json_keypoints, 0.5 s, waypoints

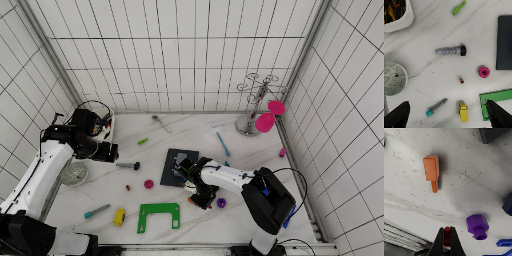R 181 -118 55, -10 -12 -99, 77 -64 0, 8. L 304 274 231, 34 -4 -94, -13 -99 -1, 94. Camera -126 -65 893, 65 0 -76, 0 -100 -1
{"right": {"points": [193.1, -103.9, 173.8, 170.4, -108.9, 55.2, 192.0, -127.1, 55.2]}, "left": {"points": [263.6, 279.0, 344.4, 296.5, 218.0, 231.1, 311.4, 330.6, 231.8]}}

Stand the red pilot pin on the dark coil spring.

{"right": {"points": [185.2, -85.8, 177.4, 223.5, -75.2, 63.8, 234.5, -91.4, 67.7]}, "left": {"points": [263.5, 279.0, 344.4, 296.5, 218.1, 231.2, 311.3, 330.7, 231.9]}}
